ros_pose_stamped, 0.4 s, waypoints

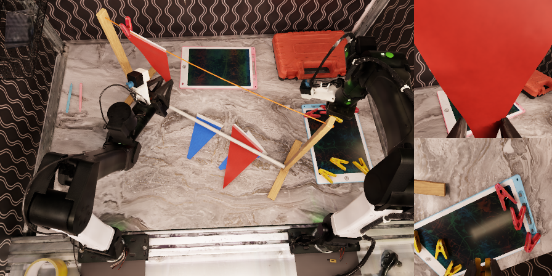R 347 -340 151, 8 -2 -100, 91 -42 8, 14. L 437 137 191, 84 -54 0, -53 -82 24, 34. Camera -7 29 866, 37 -1 -93, -4 -100 -1
right_pose: {position: {x: 0.3471, y: -0.3398, z: 0.1510}, orientation: {x: 0.841, y: 0.540, z: 0.032, w: 0.029}}
right_gripper: {position: 0.0141}
left_pose: {position: {x: 0.4373, y: 0.1371, z: 0.1907}, orientation: {x: 0.697, y: -0.116, z: 0.650, w: 0.280}}
left_gripper: {position: 0.0338}

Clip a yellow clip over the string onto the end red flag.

right_pose: {position: {x: 0.3754, y: -0.2495, z: 0.2434}, orientation: {x: 0.842, y: 0.496, z: 0.205, w: -0.051}}
right_gripper: {position: 0.0000}
left_pose: {position: {x: 0.4374, y: 0.1372, z: 0.1908}, orientation: {x: 0.696, y: -0.116, z: 0.651, w: 0.280}}
left_gripper: {position: 0.0278}
